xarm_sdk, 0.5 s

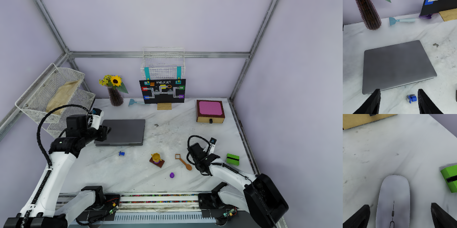R 236 -282 57, 60 -41 -69, -52 -85 4, 84. L 298 281 235, 73 -16 -67, -21 -98 0, 48. Camera -130 -54 881, 63 -1 -78, -1 -100 1
right.set_servo_cartesian([235.6, -282.0, 57.2, 176.4, -46.6, -29.0])
right.set_gripper_position(783)
left.set_servo_cartesian([297.7, 280.9, 235.3, 179.8, -48.1, -12.2])
left.set_gripper_position(445)

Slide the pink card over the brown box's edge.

right.set_servo_cartesian([239.2, -278.0, 160.5, 180.2, -43.6, -20.6])
right.set_gripper_position(787)
left.set_servo_cartesian([297.5, 280.7, 235.3, 179.8, -48.1, -12.3])
